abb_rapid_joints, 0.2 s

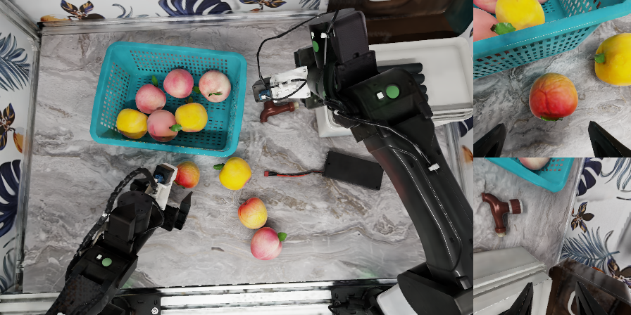R joints 22 113 116 -55 7 -84, 485 -132 248, 60 12 -79, 77 19 61, 43. L joints -27 69 27 -5 0 0, 280 162 76, 60 -30 -74, -46 -89 -1, 88. Camera 218 -2 787, 18 1 -98, -4 -100 -2
T_ROB_R: MoveAbsJ [22.2,113.0,116.1,-55.1,6.6,-84.1], vmax, fine, tool0;
T_ROB_R: g_MoveTo 42.7;
T_ROB_L: MoveAbsJ [-27.2,69.4,27.2,-4.9,-0.3,0.4], vmax, fine, tool0;
T_ROB_L: g_MoveTo 88.5;

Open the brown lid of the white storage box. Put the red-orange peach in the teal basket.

T_ROB_R: MoveAbsJ [23.9,118.6,119.3,-63.3,6.7,-81.5], vmax, fine, tool0;
T_ROB_R: g_MoveTo 41.6;
T_ROB_L: g_MoveTo 89.4;
